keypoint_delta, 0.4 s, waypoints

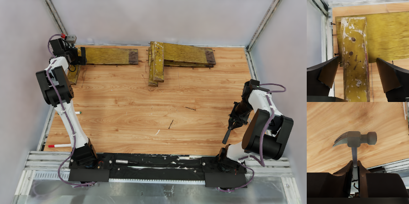R 374 879 346, 0 100 -2, 86 -1 -51, 10. L -453 877 771, 6 60 80, 100 2 -9, 86. Camera 934, -1 88 48, 100 1 0

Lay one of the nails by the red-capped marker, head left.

R500500500508500495491500505 L492441467500485509509485511
